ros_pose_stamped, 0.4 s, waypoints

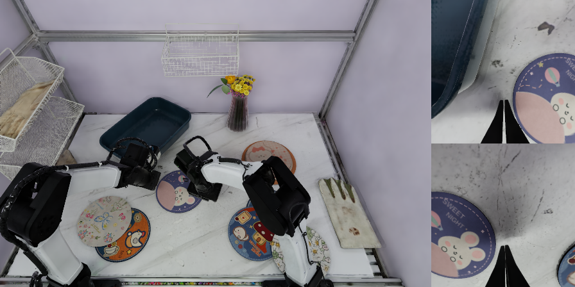R 302 -37 32, 21 -3 -98, -34 -94 -4, 0. L 368 164 28, 46 -16 -88, -34 -94 0, 0. Camera -129 -74 824, 64 1 -76, 0 -100 0
right_pose: {position: {x: 0.3016, y: -0.0369, z: 0.0321}, orientation: {x: -0.979, y: 0.175, z: -0.107, w: 0.002}}
right_gripper: {position: 0.0000}
left_pose: {position: {x: 0.3680, y: 0.1640, z: 0.0281}, orientation: {x: 0.954, y: -0.166, z: 0.246, w: 0.042}}
left_gripper: {position: 0.0000}

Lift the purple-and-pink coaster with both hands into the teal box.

right_pose: {position: {x: 0.2987, y: -0.0397, z: 0.0218}, orientation: {x: -0.979, y: 0.175, z: -0.106, w: -0.001}}
left_pose: {position: {x: 0.3663, y: 0.1639, z: 0.0192}, orientation: {x: 0.954, y: -0.166, z: 0.245, w: 0.044}}
